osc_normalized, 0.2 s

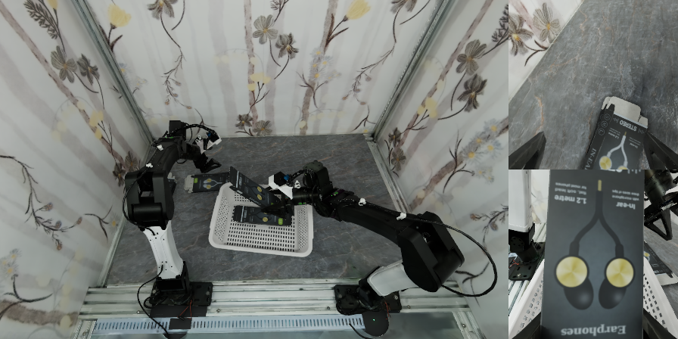R 248 27 197, 3 95 -32, 100 -5 -6, 70. L 484 239 146, 42 -61 -67, -87 -48 -12, 94. Camera -155 44 883, 61 3 -79, 2 -100 -2

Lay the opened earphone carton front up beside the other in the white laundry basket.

[-0.062, -0.030, -0.058, -0.145, -0.006, -0.007, -0.26, -0.013, 0.060, -0.111, 0.195, 0.091, -0.061, -0.99]
